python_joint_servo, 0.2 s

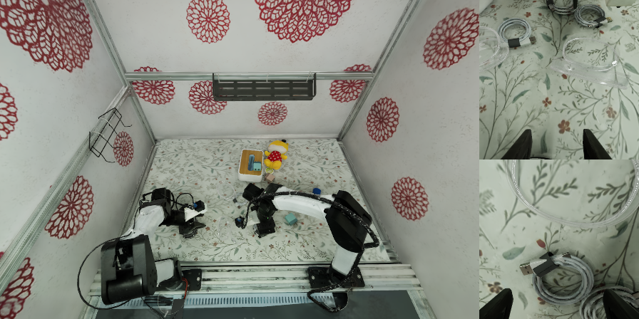R joints 52 106 71 -55 -8 -51, 191 -31 47, -6 9 -99, 97 22 -4, 78. L joints 10 74 35 -47 47 83, 204 216 82, 18 -72 -67, -97 -25 0, 44. Camera -134 62 879, 64 -1 -77, -2 -100 0
right.servo_j([0.901, 1.845, 1.248, -0.960, -0.132, -0.891])
right.gripper.move(0.078)
left.servo_j([0.177, 1.286, 0.603, -0.827, 0.823, 1.456])
left.gripper.move(0.044)

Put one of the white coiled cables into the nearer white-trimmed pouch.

right.servo_j([0.878, 1.801, 1.214, -0.946, -0.125, -0.941])
right.gripper.move(0.079)
left.servo_j([0.177, 1.287, 0.605, -0.831, 0.823, 1.457])
